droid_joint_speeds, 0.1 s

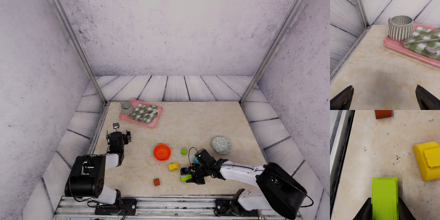R joints 41 81 26 -12 -32 -48, 139 -72 25, -6 61 -79, 100 9 -1, 31. L joints 2 89 25 38 -15 -3, 386 351 97, 87 26 -42, 25 -96 -8, 88. Camera -95 51 895, 65 1 -76, 1 -100 0

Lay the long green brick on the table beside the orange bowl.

[0.01, 0.00, 0.00, 0.00, 0.01, 0.02, 1.00, 0.00, 0.00, 0.00, 0.00, 0.00, 0.00, 0.00]
